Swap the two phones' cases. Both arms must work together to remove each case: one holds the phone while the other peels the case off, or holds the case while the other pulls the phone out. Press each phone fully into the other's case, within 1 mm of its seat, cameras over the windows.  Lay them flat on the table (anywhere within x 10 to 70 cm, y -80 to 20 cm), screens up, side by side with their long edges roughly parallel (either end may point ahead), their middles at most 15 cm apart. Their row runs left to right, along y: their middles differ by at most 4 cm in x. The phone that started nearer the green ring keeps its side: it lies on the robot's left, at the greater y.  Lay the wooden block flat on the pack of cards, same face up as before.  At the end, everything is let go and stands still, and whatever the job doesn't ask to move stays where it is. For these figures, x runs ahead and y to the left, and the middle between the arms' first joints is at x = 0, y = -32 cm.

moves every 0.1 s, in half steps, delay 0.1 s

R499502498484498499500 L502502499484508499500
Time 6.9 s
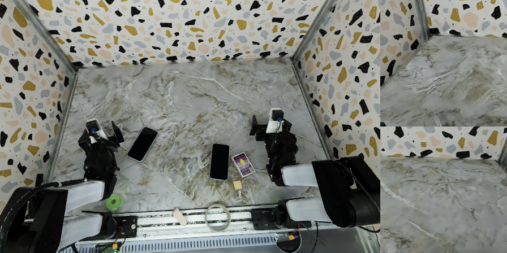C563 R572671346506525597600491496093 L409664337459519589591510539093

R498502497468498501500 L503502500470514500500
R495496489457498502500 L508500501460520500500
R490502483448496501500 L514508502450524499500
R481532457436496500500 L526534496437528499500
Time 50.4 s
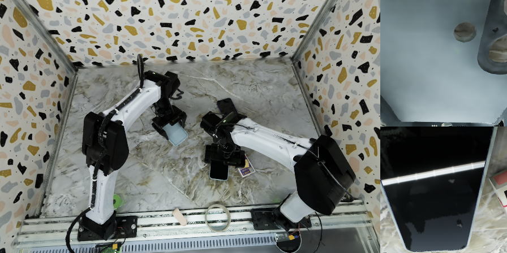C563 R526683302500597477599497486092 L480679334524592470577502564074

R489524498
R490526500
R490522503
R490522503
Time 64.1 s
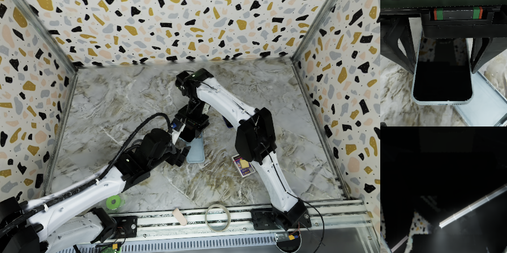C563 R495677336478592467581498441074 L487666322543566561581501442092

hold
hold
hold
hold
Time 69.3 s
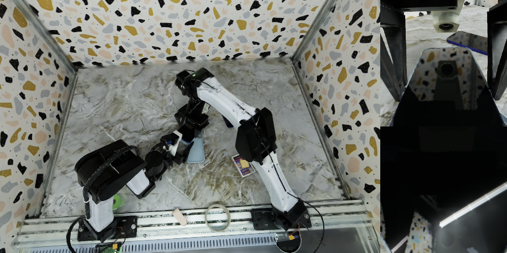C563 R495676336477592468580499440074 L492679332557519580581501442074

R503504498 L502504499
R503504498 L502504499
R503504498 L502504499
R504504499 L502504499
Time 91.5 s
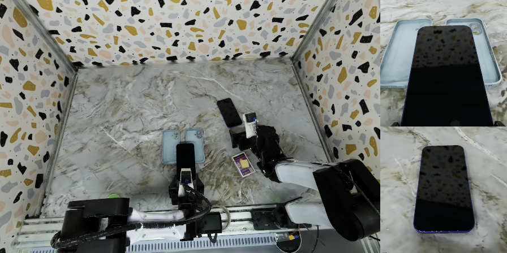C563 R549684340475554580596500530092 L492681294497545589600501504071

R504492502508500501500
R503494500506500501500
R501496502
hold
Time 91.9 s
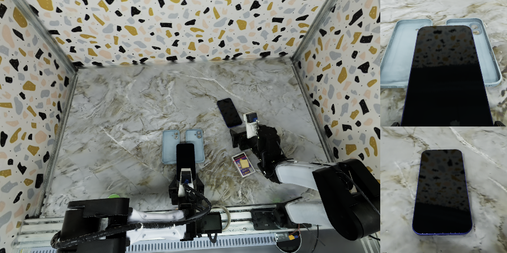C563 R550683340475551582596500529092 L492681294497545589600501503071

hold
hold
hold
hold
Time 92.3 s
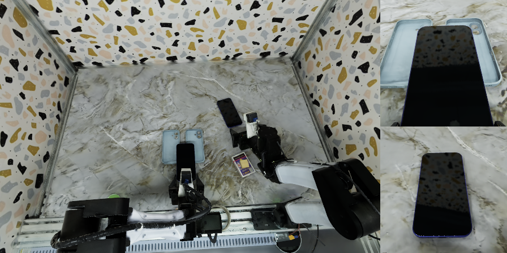C563 R550683341475551582596500530092 L492681294497545589600501503071

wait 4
L510500525
L520502547
L528502566
L538502569
L535504544
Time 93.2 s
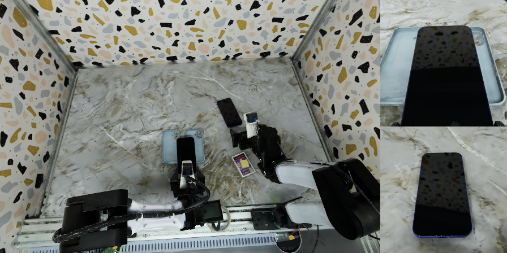C563 R550683341475551582596500530092 L493680303494544589600501506071

L538508539497506500490
L539512536497506500490
L538514539
L536508533498504497490
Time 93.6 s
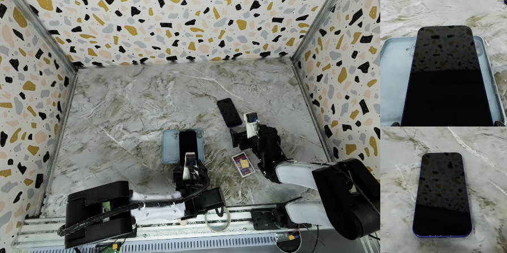C563 R550683341475551582596500530092 L495682309493545589600504505071

L538508524498504494490
L537512520500504493490
L533516518500504493490
L530516518499504491490
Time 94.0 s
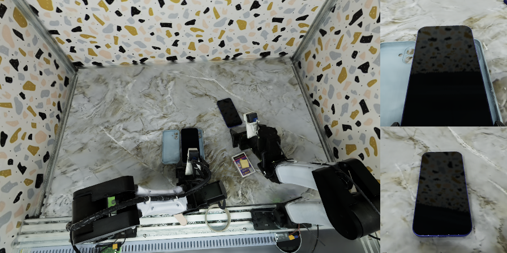C563 R550683341475551582596500530092 L497683312494545589600505505071

L529514516499502491490
L527516513499502491490
L523520508500502493490
L524516505499502491490
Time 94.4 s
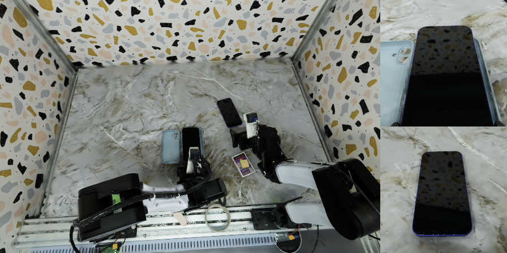C563 R550683341475551582596500530092 L498685314494545589600505504071

L522510503499502491490
L520506503499502491490
L520506503500502493490
L518506504498502494490
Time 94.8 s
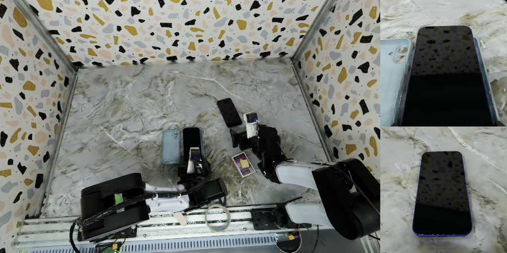C563 R550683341475551582596500530092 L498686314495544589600504504071

L517506503498502494490
L515506504498502494490
L514502502
L510498503
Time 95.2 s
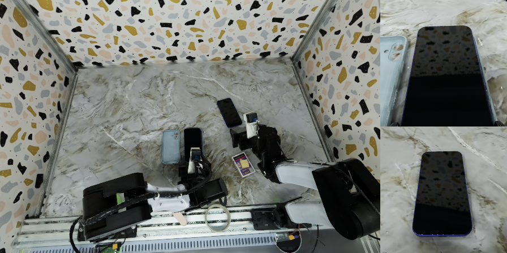C563 R550683341475551582596500530092 L500687314496545589600503503071

L507496502
hold
hold
hold
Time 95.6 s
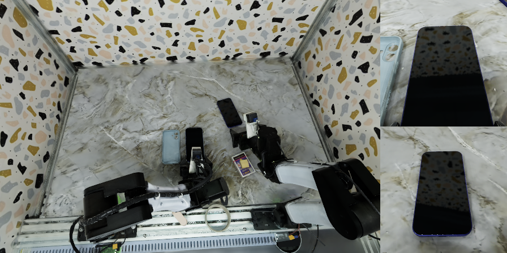C563 R550683341475551582596500530092 L501686314497545589600501503071

hold
L498504501
L498508501
L498510501
L498512501
L499512498
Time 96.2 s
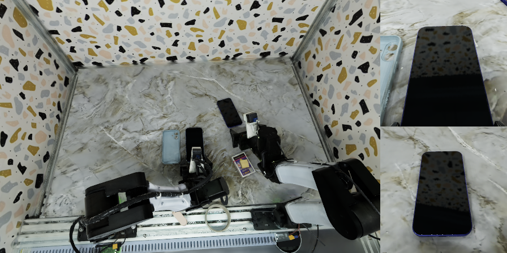C563 R550683341475551582596500530092 L501687314497545589600501503071

L499512498
L497510500
L497508500
L496504498
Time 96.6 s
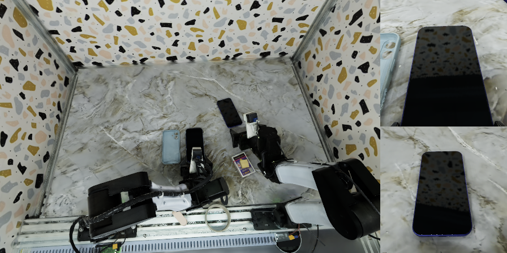C563 R550683341475551582596500530092 L501688315497545589600501503071

L496504498
L496506498
L496506498
L496506498
L496504498
L496504498
L496504498
L496504498
L496504498
L496504498
R491506521502500499500 L496502498500498503514
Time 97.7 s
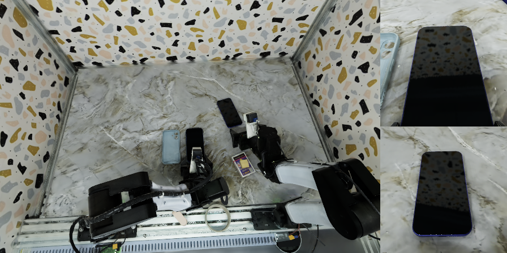C563 R550683340475551582596500530092 L501688315497545589600500503071

R482512543 L496500498500498503512
R474512563506500498500 L496500498500498503511
R473492572513500501500
R474482563516500501500
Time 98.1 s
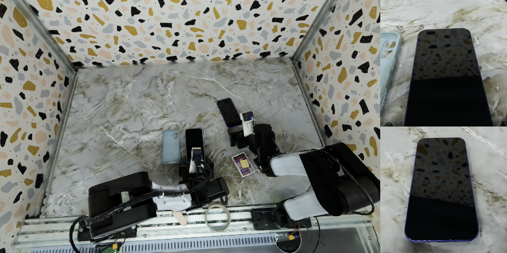C563 R548690347476555580596499529092 L501689314496545589600501503082

R479488545516500501500 L499494498
R485496531513500501500 L499488498
R488502521511500502500 L502484499
R490492520511498502500 L503482500
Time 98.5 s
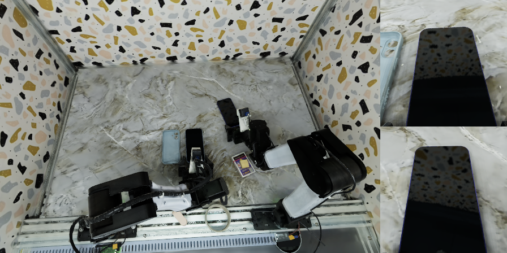C563 R547692350476553581596499529092 L500689314496546589600502504082

R490490517511498502500 L504476499
R492494513507498500500 L504470499
R493498510507500500500 L504464499
R494500509 L504458499
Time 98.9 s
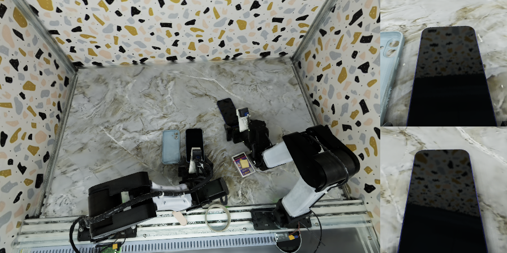C563 R546692351475551582596499529092 L500689314495546589600504504082

R495502506 L507458500
R494502505 L510464500502500493500
R495502504 L511468502502500493500
R495502504 L511472502502500493500
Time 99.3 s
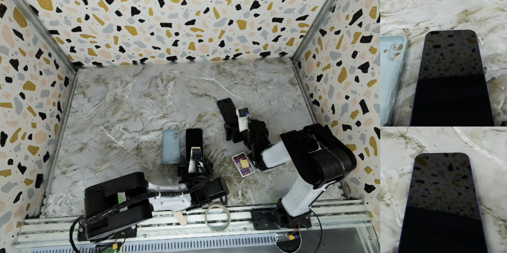C563 R546692352475550583596499529092 L499687314494546589600505504082

R494502502 L511470502502500493500
R494502502 L511470502501500492500
R496502501 L511474502502500493500
L507484500
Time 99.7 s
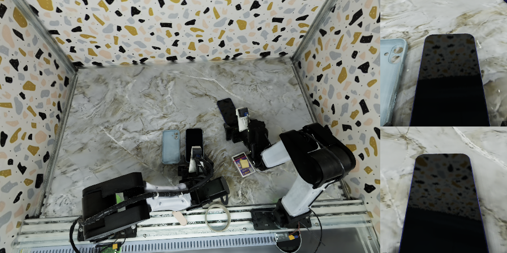C563 R546692352475549583596499530092 L500684314495546589600502504082

L502496499
hold
hold
hold
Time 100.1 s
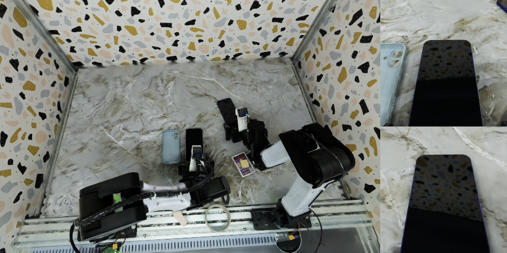C563 R545692352475549583596498530092 L501683314495545589600502504082

hold
L498500524497502500460
L497500547496504498460
L498500566493504498477
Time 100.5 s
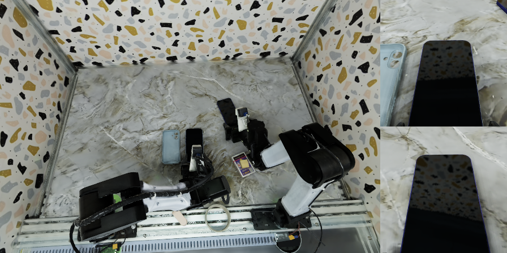C563 R545692352475549583596498530092 L500683317495545589600502505043

L500504567493506498500
L507508550492510499500
L515520531493512498500
L517530520493512498500
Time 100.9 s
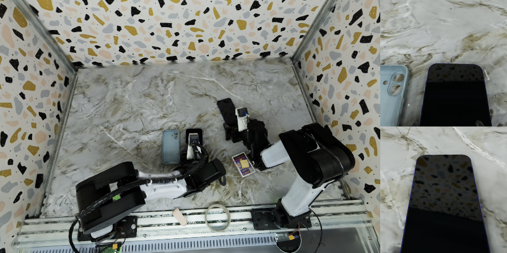C563 R545692352475549583596498530092 L499682326494546589600501506041

L513536515493510498500
L509544509493508500500
L504550505492508503500
L501552502492506503500
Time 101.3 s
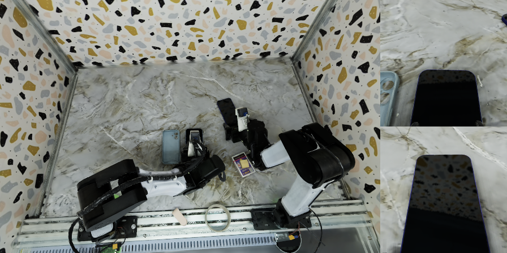C563 R545692352475549583596498530092 L500683328497546589600499504041

L500552500492506503500
L497550500492506503500
L497550500492506503500
L497544500494504505500
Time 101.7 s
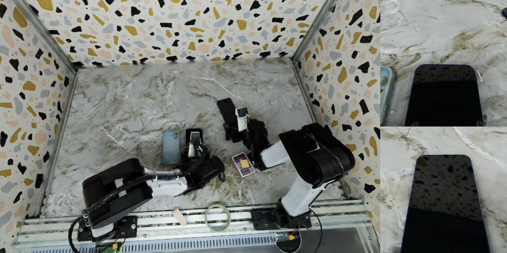C563 R545692352475549583596498530092 L501686328498546589600499503041

L498540501494504505500
L497534500494504505500
L498530501494504502500
L498530501494504502500
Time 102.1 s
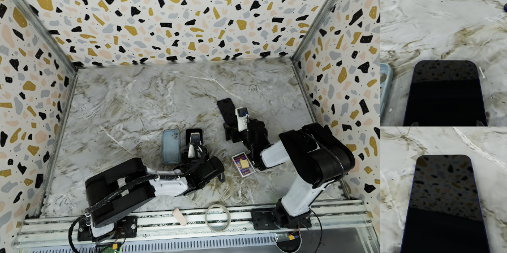C563 R545692352475549583596498530092 L501687328498547589600499503041

L498530501494504502500
L497530500494504505500
L495528496494504505500
L494528495492504506500
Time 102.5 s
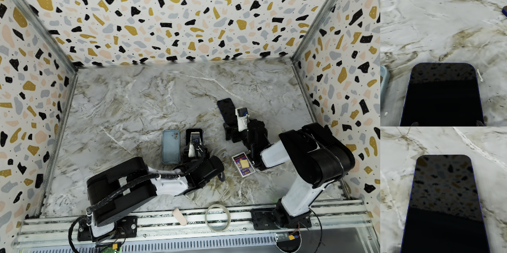C563 R545692352475549583596498530092 L501687329499545589600497503041

L492526493492504506500
L492524493492502506500
L492522493492502506500
L492514493495502506500
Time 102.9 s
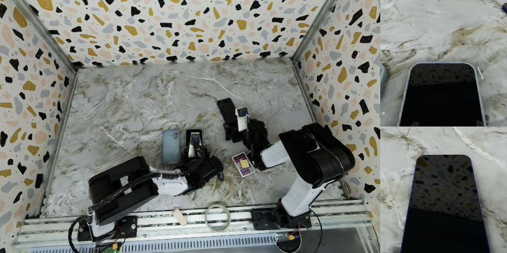C563 R545692352475549583596498530092 L501688329499546589600497502041

L495512494495502506500
L495514494495502506500
L494514495494502505500
L494514495494502505500
L495512494495502504500
L495512494495502504500
L494514495494502505500
L494514495494502505500
L495512494494502505500
R500502500499500498460 L496496495494502505500
R500502500499500498460 L498478497494502505500
R503502500500500500460 L498466497494502505500
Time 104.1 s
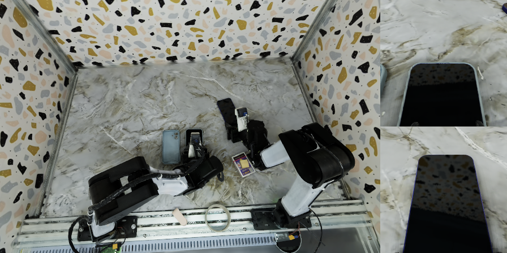C563 R545692352475550583595498530071 L501688329499547588600499501041

R504502499500502500460 L498456497
R504488499500502500460 L499444498
R503474500500500500460 L503432500
R504464499 L484416505506500495500
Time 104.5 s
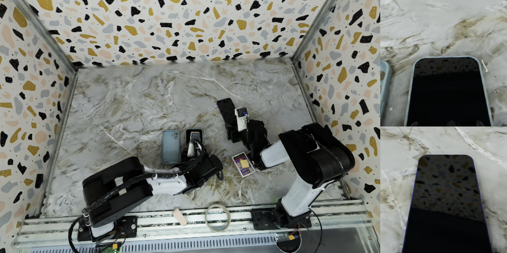C563 R545691352475551582595497531071 L499688327499553585600505499041

R501454502 L466396508510500493500
R499450506 L457386512512500489500
R497448512506502505490 L445394513515502487500
R495446516510502507490 L437414512515504489500
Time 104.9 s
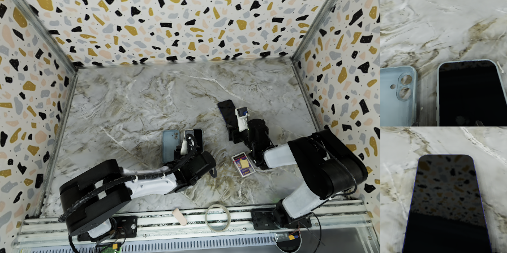C563 R546690350476555580595496531071 L491681327499555584600505498041

R494442519513502508490 L427430509515506489500
R497444520514502509490 L458432513516504488500
R479432505516504508490 L463426517520504483500
R464418492517506510490 L460424520521504482500
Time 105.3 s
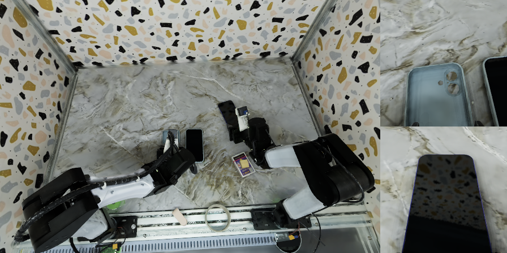C563 R546689349477558578595496531071 L478680326500558582600508494041

R450408479518510511490 L439428518520504483500
R460410490522510513490 L460426520521504482500
R463420487523514515490 L464426522523506483500
R460434480521518515490 L458430521521506485500
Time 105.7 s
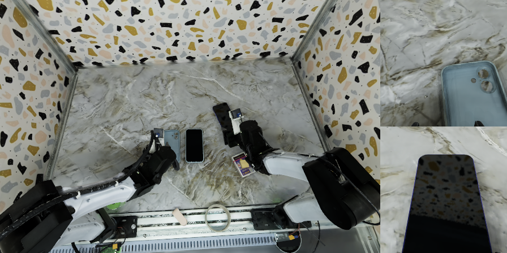C563 R538684341479560578595493531071 L465679326503559581600506492041

R450434469522520516490 L438432520521504485500
R457432482523516518490 L458430521522504486500
R462430486524520522490 L460432520523508488500
R460432482524522522490 L453436520522508489500
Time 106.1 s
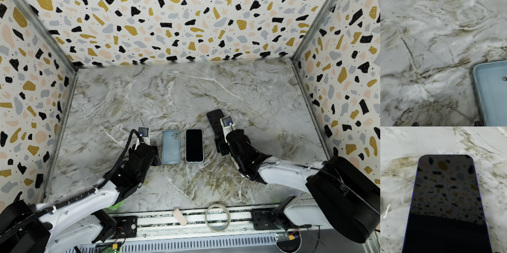C563 R531684334481560578595490530071 L455678326505559581600504491041

R448432473524522522490 L433438520522506489500
R454432484523518525490 L455436520523508491500
R455428489523522528490 L459440518521512495500
R447422489524524529490 L453444517519514496500
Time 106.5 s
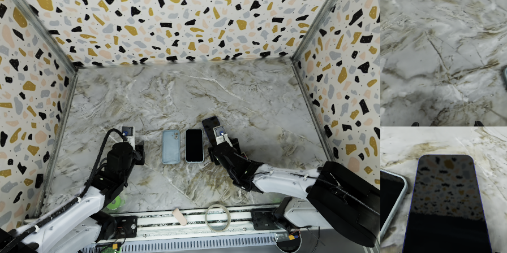C563 R526685325485561578595487528071 L443677326507558581600501491041

R433418480525522531490 L433446517520512497500
R440424489524520532490 L455444516520512497500
R448436486521522529490 L462446513520520500500
R446446477519524526490 L458446513518526501500
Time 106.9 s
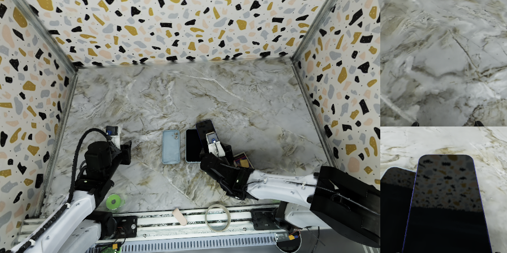C563 R517681319486557581596488526071 L432677326510559580599498489041

R435450466516524525490 L440444516521526502500
R426448460516522528490 L465440520522524503500
R432450461516524528490 L499434526525524507500
R438454459516526525490 L515428531529518509500
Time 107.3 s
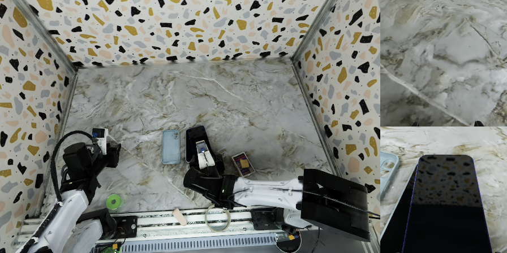C563 R506680309487556582597488523071 L423679324516561577598494484041

R441460456515526524490 L506428532529510509500
R443462455515526524490 L499428533529504509500
R447464457515526524490 L498430534527502510500
R465464476514524522490 L495436531526500508500
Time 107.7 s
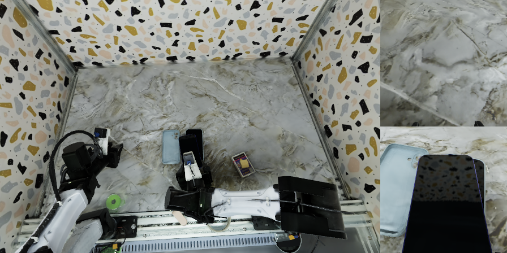C563 R495680299491555583598489518071 L425676325520558579598495479041

R471468481515524521490 L495452524519500506500
R475472486514522519490 L492476513510498503500
R469476485516520518490 L495492506
R468476484516516518490 L495498504
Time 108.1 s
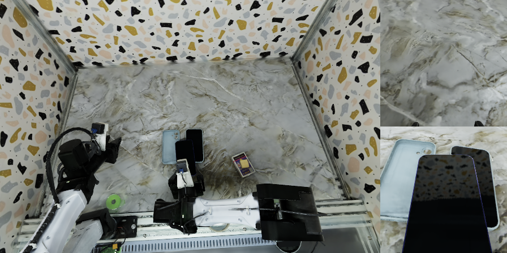C563 R491681294497555583599490510071 L424670328519552583598499478041

R473474487516514518490
R478470494516512518490 L497502500
R480470500516510518490
R484474505516508518490
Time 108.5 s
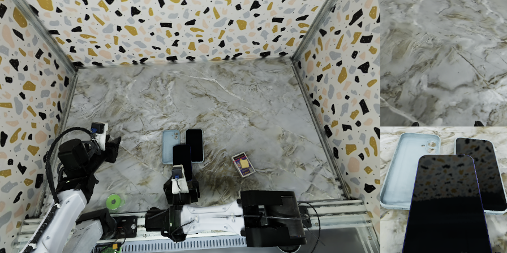C563 R488682291500555584599491506071 L424669329519552584598500478041

R484480509515506517490 L497504500
R485484511515504517490 L497504500
R484484509516504515490 L499504498
R483480510515504517490
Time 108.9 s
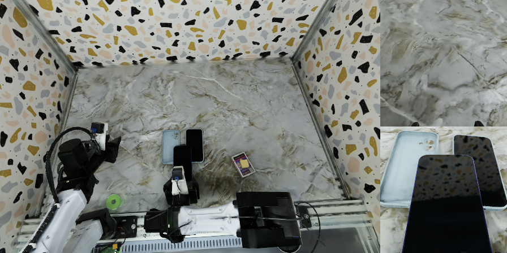C563 R489684291501554584600491504071 L424670329519552583598500478041

R483478510515502517490
R481474509515502517490
R481472509515502517490
R483472510515502517490
R483472510515502517490
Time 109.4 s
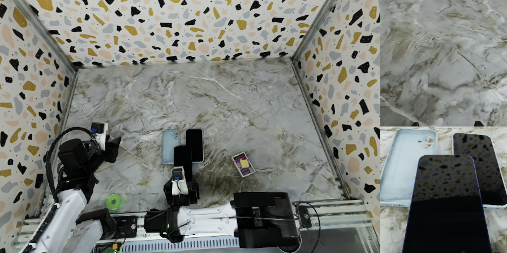C563 R489684291501554584600492504071 L424670329519552583598500478041

R483474507513502515490
R486478505511500512490
R490484503506500508490
R492488503504500505490
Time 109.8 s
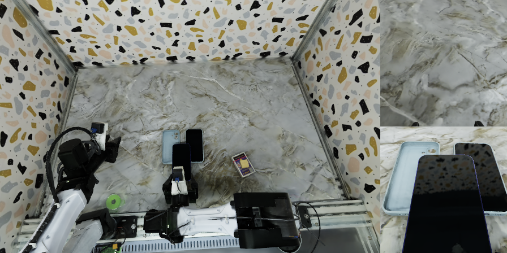C563 R487682292499549587600496503071 L424670329519552583598500478041

R496492501
R498494501
hold
hold
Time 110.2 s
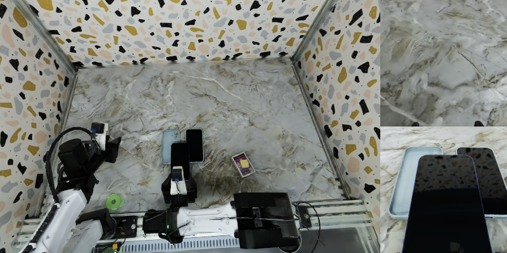C563 R486681292498548588600498503071 L424670328519552583598499478041

hold
R489500523
R477500544
R465500560
R460502571
R468508548
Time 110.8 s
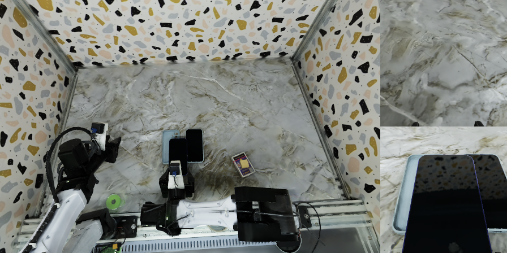C563 R483679301499547588600500501071 L424670328519552583598499478041

R468518538499494496490
R470524534498492494490
R469524535496494495490
R474520532
